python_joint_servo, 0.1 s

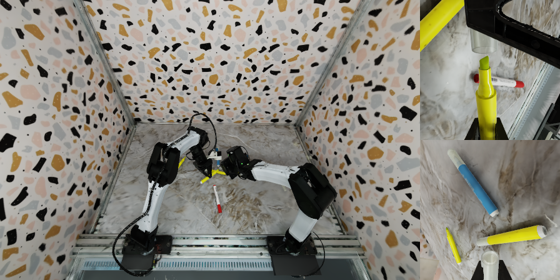R joints 37 102 57 -6 -1 88, 352 -29 79, 51 40 -76, -58 -50 -65, 14. L joints -26 134 110 -85 36 30, 301 48 78, -50 -41 -76, -58 -49 65, 14. Camera -133 53 875, 64 -1 -77, 0 -100 1
right.servo_j([0.652, 1.778, 1.002, -0.097, -0.015, 1.529])
right.gripper.move(0.014)
left.servo_j([-0.453, 2.347, 1.915, -1.478, 0.625, 0.525])
left.gripper.move(0.014)

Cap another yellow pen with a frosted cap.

right.servo_j([0.686, 1.786, 1.004, -0.094, -0.008, 1.576])
right.gripper.move(0.000)
left.servo_j([-0.454, 2.347, 1.916, -1.473, 0.621, 0.522])
left.gripper.move(0.000)
